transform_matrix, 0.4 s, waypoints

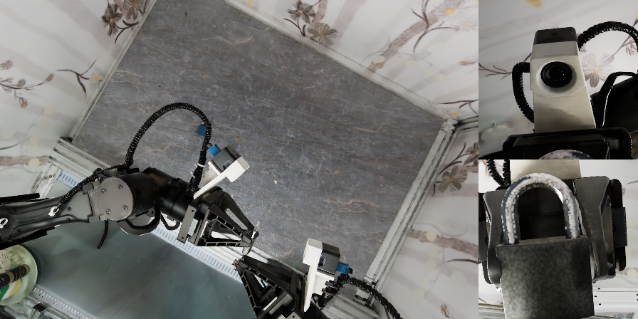R 114 -52 502, 22 97 -13, 22 -18 -96, 15. L 158 -28 510, 6 -98 19, -31 17 94, 31. Camera 234 31 920, 5 2 -100, 48 -87 1
right matrix: 0.951 0.216 0.223 0.114 -0.185 -0.184 0.965 -0.052 0.249 -0.959 -0.135 0.502; gripper: 0.015
left matrix: 0.948 -0.311 0.064 0.158 0.120 0.165 -0.979 -0.028 0.294 0.936 0.194 0.510; gripper: 0.031

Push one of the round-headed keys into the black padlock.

right matrix: 0.946 0.225 0.232 0.129 -0.203 -0.145 0.968 -0.049 0.251 -0.964 -0.091 0.507; gripper: 0.000
left matrix: 0.952 -0.300 0.053 0.155 0.106 0.163 -0.981 -0.028 0.286 0.940 0.187 0.510; gripper: 0.019
